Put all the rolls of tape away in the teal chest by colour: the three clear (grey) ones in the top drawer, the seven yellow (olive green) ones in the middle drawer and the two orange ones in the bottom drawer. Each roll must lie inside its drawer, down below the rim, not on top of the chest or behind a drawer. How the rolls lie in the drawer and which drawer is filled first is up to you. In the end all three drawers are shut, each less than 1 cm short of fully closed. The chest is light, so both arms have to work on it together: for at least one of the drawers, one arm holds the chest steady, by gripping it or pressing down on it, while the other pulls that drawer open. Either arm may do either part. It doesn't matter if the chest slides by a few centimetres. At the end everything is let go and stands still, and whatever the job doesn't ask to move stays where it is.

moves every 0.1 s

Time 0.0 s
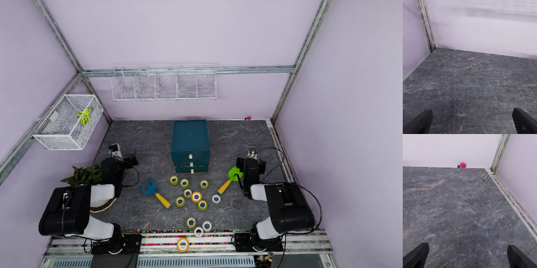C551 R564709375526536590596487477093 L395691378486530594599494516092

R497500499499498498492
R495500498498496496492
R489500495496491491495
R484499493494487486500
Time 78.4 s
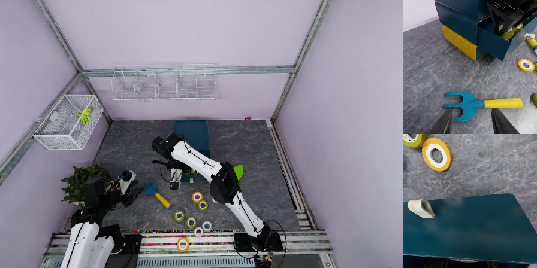C551 R479694356514598511402513514045 L429688333554553565576502435045

R500499500500500500509
R500499500500500500508
hold
hold
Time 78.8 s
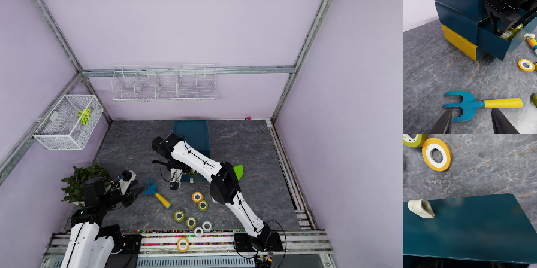C551 R479694356514598511402513514054 L429688333554553565576502435045

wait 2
R500490499501500501500
R500481499503499503500
R502469493504499506500
R504460487506498508500
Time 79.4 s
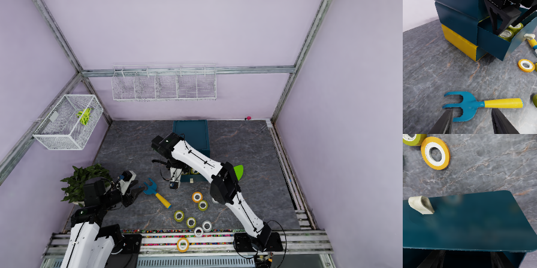C551 R479692356513598512402511514054 L429688333554553565576502435045

R511461474506496510500
R514467464507495512500
R510478464506494511500
R504492468506494511518
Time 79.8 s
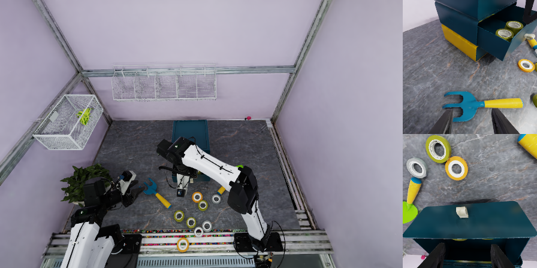C551 R486685345507599515401505510058 L429688333554553565576502435045

R503505472506494509518
R508513469505494507510
R502505480506496507500
R501506485506497508500
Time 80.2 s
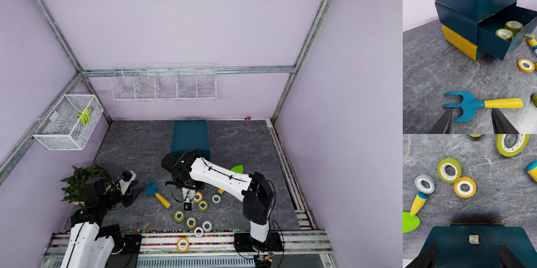C551 R490690335505599516400504503071 L429688333554553565576502435045

R503513487506498507500
R511523481505497505500
R506514486505498505500
R504513488505498506500
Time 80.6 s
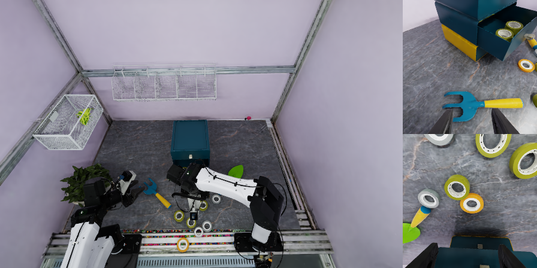C551 R495698329504599516400504499071 L429688333554553565576502435045

R504516489506499506500
R511524484505498504500
R512527483505498504500
R508526487506498505500
